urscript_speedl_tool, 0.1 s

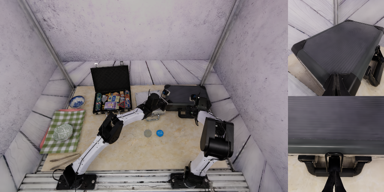R 324 799 553, 1 76 65, 100 1 -2, 0. L 173 771 629, 75 28 60, 62 1 -79, 0. Camera 884, 0 76 65, 100 0 0

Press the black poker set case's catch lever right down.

speedl(in_tool([-0.043, 0.001, 0.045, 0.00, 0.00, 0.00]), a=5) # right
rq_move(255) # right
speedl(in_tool([0.000, 0.000, 0.000, 0.00, 0.00, 0.00]), a=5) # left
rq_move(255) # left
